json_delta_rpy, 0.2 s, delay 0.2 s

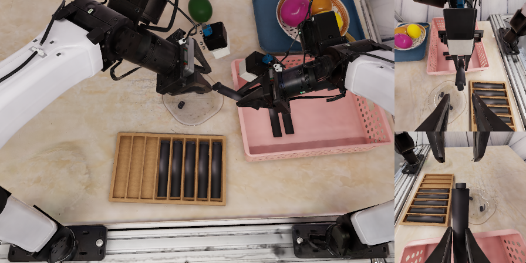R 292 -93 139, 0 82 -57, 100 -1 -2, 20. L 293 -7 212, 0 -74 -68, -100 -1 2, 33. Camera -5 16 710, 36 -2 -93, -1 -100 1

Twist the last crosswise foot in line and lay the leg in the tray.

{"right": {"position": {"x": -0.1, "y": 0.0, "z": -0.3}, "grip": 0.00}, "left": {"position": {"x": 0.2, "y": 0.0, "z": -0.6}}}
